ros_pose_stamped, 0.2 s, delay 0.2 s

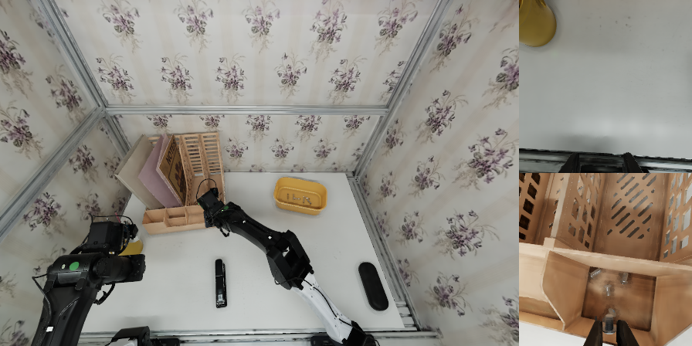R 442 135 69, 52 26 -81, 28 -95 -13, 9. L 181 314 211, 33 3 -94, 7 -100 -1, 28. Camera -63 -26 883, 68 -3 -73, -2 -100 2
right_pose: {position: {x: 0.4422, y: 0.1346, z: 0.0692}, orientation: {x: -0.945, y: -0.117, z: -0.286, w: 0.103}}
right_gripper: {position: 0.0089}
left_pose: {position: {x: 0.1810, y: 0.3144, z: 0.2107}, orientation: {x: -0.985, y: -0.035, z: -0.169, w: 0.010}}
left_gripper: {position: 0.0281}

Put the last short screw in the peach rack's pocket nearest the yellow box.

right_pose: {position: {x: 0.4605, y: 0.1445, z: 0.0505}, orientation: {x: -0.938, y: -0.135, z: -0.299, w: 0.109}}
right_gripper: {position: 0.0046}
left_pose: {position: {x: 0.1809, y: 0.3143, z: 0.2106}, orientation: {x: -0.985, y: -0.035, z: -0.169, w: 0.010}}
left_gripper: {position: 0.0276}
